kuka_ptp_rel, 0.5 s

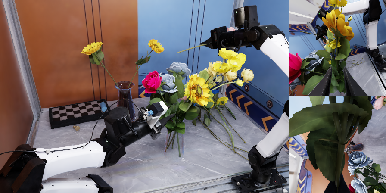R joints 13 73 99 -48 -16 84, 336 -184 458, 82 46 -33, -29 -16 -94, 1. L joints -59 39 16 34 14 29, 120 31 297, 30 -93 20, -78 -36 -51, 30. Camera -512 271 721, 85 -21 -48, -24 -97 0

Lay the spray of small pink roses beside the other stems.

R: PTP_REL {A1 -8.78, A2 3.42, A3 -2.59, A4 -1.22, A5 -4.80, A6 -10.12}
R: GRIP(0.0)
L: GRIP(30.0)
